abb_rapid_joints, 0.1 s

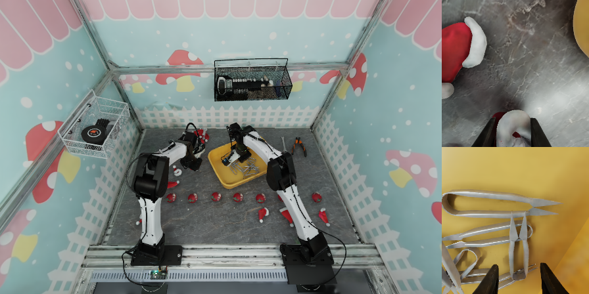R joints 29 150 139 -73 3 -98, 471 -65 38, 13 -2 -99, 81 58 9, 41. L joints -15 120 85 -42 4 16, 423 186 29, 19 -12 -98, -49 -87 1, 32. Camera -121 42 884, 63 0 -78, -1 -100 0
T_ROB_R: MoveAbsJ [28.6,150.2,139.3,-72.6,3.5,-98.1], vmax, fine, tool0;
T_ROB_R: g_MoveTo 40.9;
T_ROB_L: MoveAbsJ [-14.8,120.3,84.6,-41.5,3.5,15.8], vmax, fine, tool0;
T_ROB_L: g_MoveTo 32.5;

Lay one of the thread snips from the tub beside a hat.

T_ROB_R: g_MoveTo 40.0;
T_ROB_L: MoveAbsJ [-15.8,115.8,85.9,-44.7,3.2,14.8], vmax, fine, tool0;
T_ROB_L: g_MoveTo 27.7;
